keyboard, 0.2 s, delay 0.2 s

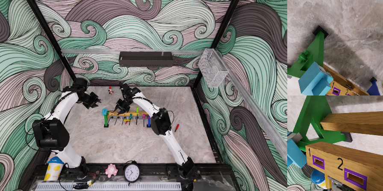R -190 760 492, -67 72 -20, 73 58 -35, 32. L -314 704 527, 30 89 34, 60 -46 65, 29. Camera 896, 1 76 65, 100 -1 0

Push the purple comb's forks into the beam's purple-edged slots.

R> f1 w1 L> a6 f16 w21 q3 j6
